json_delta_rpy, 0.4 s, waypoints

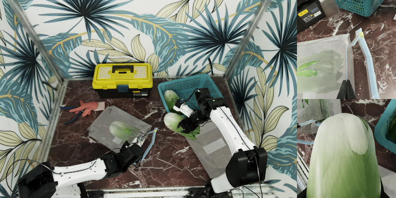R 287 -179 182, 5 50 -86, 70 -64 -33, 73. L 229 38 117, 72 -33 -61, -55 -81 -20, 1. Camera -97 2 996, 56 -2 -83, -3 -100 1

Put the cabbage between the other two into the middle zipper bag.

{"right": {"position": {"x": -58.9, "y": 30.2, "z": -28.0}, "rotation": {"roll": 2.0, "pitch": 2.2, "yaw": 10.9}, "grip": 0.71}, "left": {"position": {"x": -0.1, "y": 0.3, "z": -0.3}, "rotation": {"roll": 0.1, "pitch": 0.0, "yaw": 0.1}, "grip": 0.00}}
